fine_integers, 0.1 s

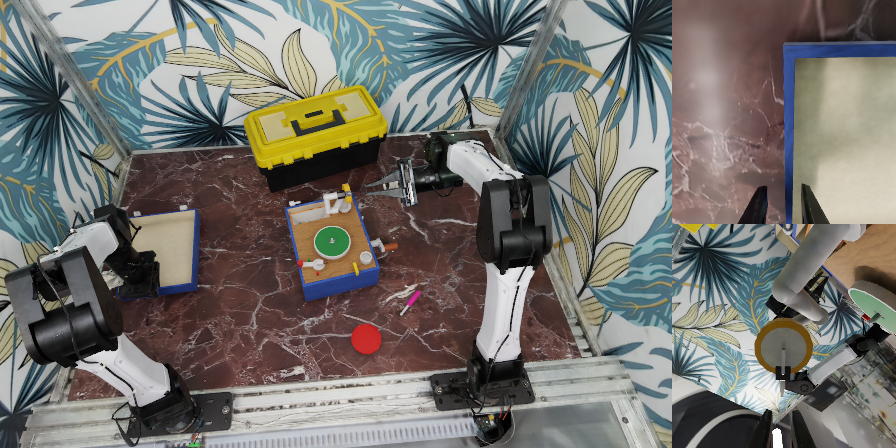R 382 -113 213, -7 99 -9, -77 -11 -63, 15. L 269 399 39, 0 -1 -100, 100 8 0, 25. Camera -139 -7 882, 55 -3 -84, -8 -100 -1
38248,-11306,21329,-15764,6795,7152,1462,26866,39872,3898,21238,23055,-173,2480

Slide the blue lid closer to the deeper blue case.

38248,-11301,21349,-15745,6791,7160,1366,27069,39867,3106,21368,22994,-343,2379
